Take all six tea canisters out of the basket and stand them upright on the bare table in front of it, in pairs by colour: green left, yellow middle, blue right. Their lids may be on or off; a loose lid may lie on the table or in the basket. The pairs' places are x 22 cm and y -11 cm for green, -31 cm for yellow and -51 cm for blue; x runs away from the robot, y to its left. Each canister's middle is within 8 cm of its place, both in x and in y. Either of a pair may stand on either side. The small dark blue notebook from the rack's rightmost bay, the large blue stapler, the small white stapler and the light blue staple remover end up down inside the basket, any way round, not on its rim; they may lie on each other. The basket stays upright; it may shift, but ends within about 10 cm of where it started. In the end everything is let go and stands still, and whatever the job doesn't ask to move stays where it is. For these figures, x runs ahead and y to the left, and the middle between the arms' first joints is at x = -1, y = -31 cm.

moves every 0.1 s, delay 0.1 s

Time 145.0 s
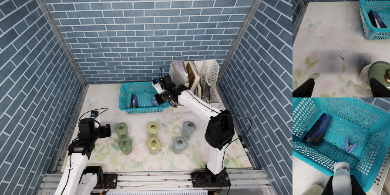C551 R514678396469581550584499554025 L429685351499566575600500502089

R472498522503498501490
R467499529504499502490
R476499520
R479505518
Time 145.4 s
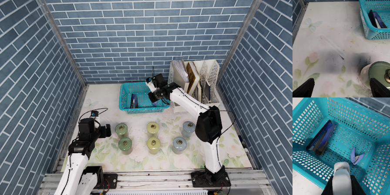C551 R504682402467580549583499556025 L429685351499566575600500502089

R480507521
R475509529503501501490
R482507521
R488513519
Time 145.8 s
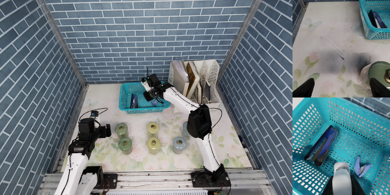C551 R497687409467580550582499557025 L429685351499566575600500502089

R492516520
R490519528502502502490
R493513523502501502490
R497518522
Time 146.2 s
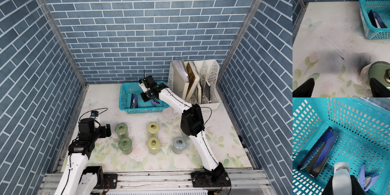C551 R493696414468581549582499557025 L429685351499566575600500502089

R498517521503501502490
R496515524505501503490
R497508521505501503490
R498506517505500503490
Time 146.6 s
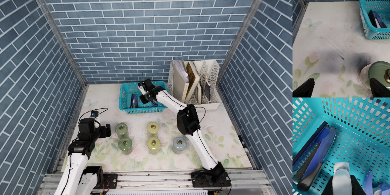C551 R492707416469583547583499556025 L429685351499566575600500502089

R499502514505500504490
R499501514506500504490
R501503511504500503490
R501501510504500502490
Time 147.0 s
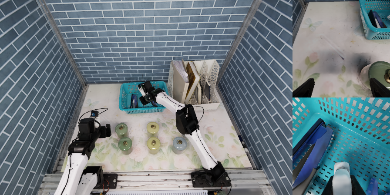C551 R491711418469582548583499556025 L429685351499566575600500502089

R500499510504500503490
R501502509504500502490
R502503508503500502490
R501501508503500502490
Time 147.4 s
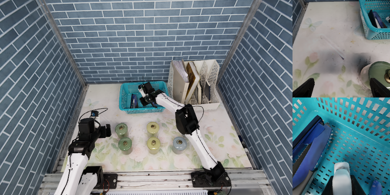C551 R491714418469582548583499556025 L429685351499566575600500502089

R501500509503500502490
R501501509503500502490
R501501508503500502490
R502501507
